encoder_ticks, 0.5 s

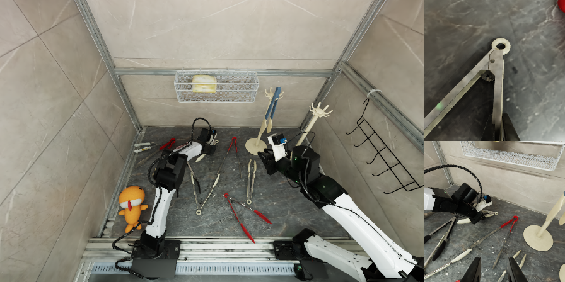R joints 30 56 58 -24 0 0, 293 -137 329, 81 46 -36, 50 -87 0, 29. L joints -22 134 100 -20 1 4, 538 80 26, 53 -25 -81, -45 -89 -2, 7. Camera -114 72 885, 64 0 -77, 1 -100 1
2393,2680,2713,1776,2049,2043,29,1796,3577,3180,1821,2064,2098,7

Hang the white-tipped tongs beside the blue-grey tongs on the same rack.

2393,2680,2713,1776,2049,2043,29,1714,3493,3033,1987,1950,1973,0
